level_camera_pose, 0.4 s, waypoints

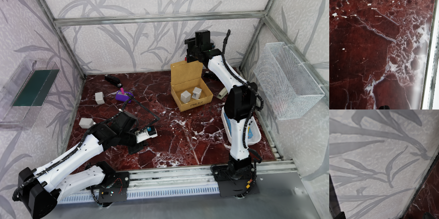R 115 582 808, -32 43 85, 15 90 -40, 70. L -99 741 316, 55 82 15, 26 0 -97, 0. Camera 872, -1 82 57, 100 2 0
R529645452468543585515590460070 L475685329555582515526500403000

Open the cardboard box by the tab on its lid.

R529640451467541585515591461069
